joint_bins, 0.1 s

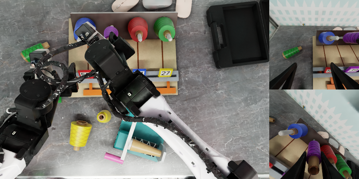R joints 42 124 102 -18 21 -14, 479 52 154, 77 22 -60, 53 -74 41, 35. L joints -21 85 45 4 -16 -12, 402 205 131, 82 0 -57, 0 -100 0, 85. Camera 278 -4 719, 10 -3 -99, 0 -100 3

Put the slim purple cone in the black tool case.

132 121 130 120 131 130 0 128 128 128 128 128 128 238
